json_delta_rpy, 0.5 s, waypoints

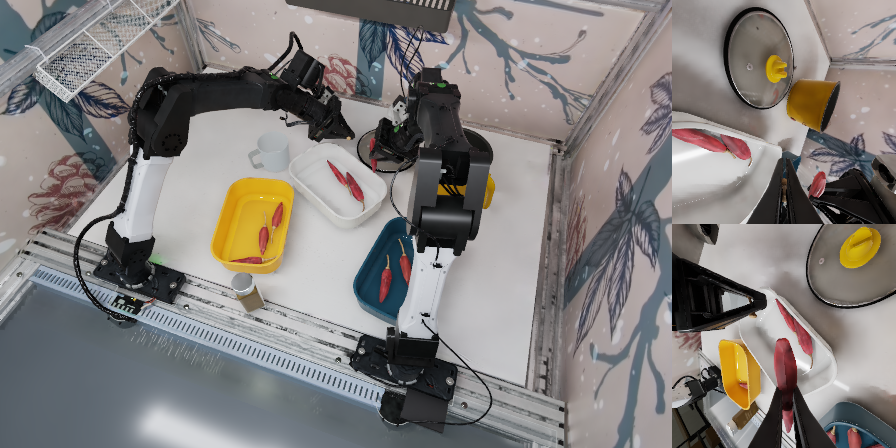R 388 -120 166, 9 56 -82, 23 -81 -53, 11. L 461 -35 138, 24 -75 -62, 23 -57 79, 4. Camera -252 -246 842, 53 18 -83, 33 -94 0

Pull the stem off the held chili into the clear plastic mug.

{"right": {"position": {"x": 98.7, "y": -128.1, "z": 14.8}, "rotation": {"roll": -15.6, "pitch": -12.7, "yaw": -0.9}, "grip": 0.10}, "left": {"position": {"x": -27.0, "y": 132.5, "z": -4.1}, "rotation": {"roll": 35.2, "pitch": 7.5, "yaw": 26.3}, "grip": 0.01}}
